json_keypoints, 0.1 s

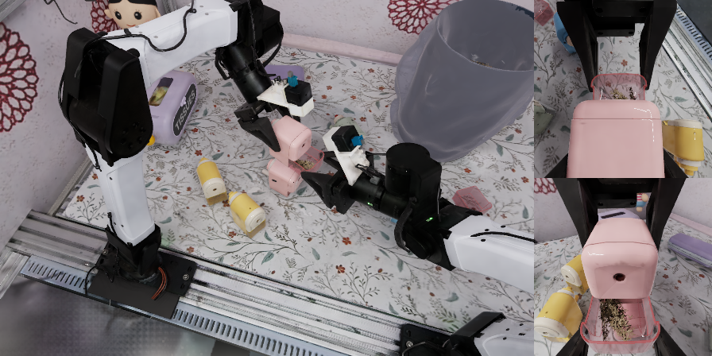R 229 14 163, 39 86 -32, 91 -42 -1, 54. L 264 86 191, -30 -60 -74, -90 44 1, 55. Camera -134 -5 695, 50 16 -85, 28 -96 -2
{"right": {"points": [182.1, -89.6, 200.4, 195.5, 29.4, 162.9, 262.5, -1.1, 162.1]}, "left": {"points": [300.5, 158.5, 279.2, 230.4, 102.7, 191.0, 297.6, 69.6, 190.4]}}

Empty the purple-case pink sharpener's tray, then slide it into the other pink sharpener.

{"right": {"points": [168.7, -115.3, 197.8, 191.7, -1.2, 158.4, 239.8, -23.3, 158.1]}, "left": {"points": [301.4, 160.5, 278.1, 242.8, 99.9, 189.2, 287.5, 78.1, 188.5]}}
